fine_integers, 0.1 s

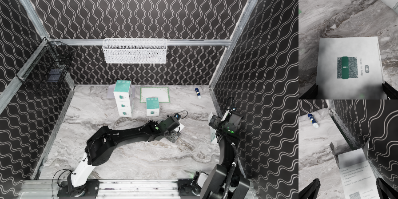R 301 -476 161, 65 -37 -66, -49 -87 0, 92. L 290 -191 89, 46 -44 -77, -69 -73 1, 81. Camera -123 -47 895, 63 -1 -78, -1 -100 1
30070,-47647,16082,25940,-6789,11750,9240,28962,-19095,8914,25414,-10088,9160,8140

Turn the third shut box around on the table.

30058,-47619,16055,25949,-6785,11747,9240,28999,-19022,8964,25504,-10277,9092,9240
